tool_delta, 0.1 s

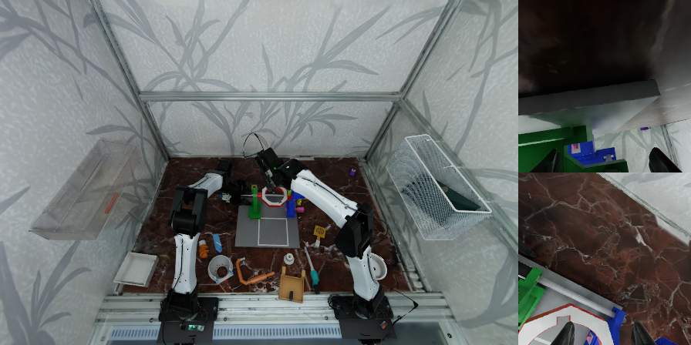R 67 686 546, 2 78 63, 85 -34 40, 43. L -46 854 558, 69 72 8, 3 -14 99, 64. Camera 894, 0 77 64, 100 0 0

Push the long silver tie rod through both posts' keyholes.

R500500500500500500501 L484520488474500524501
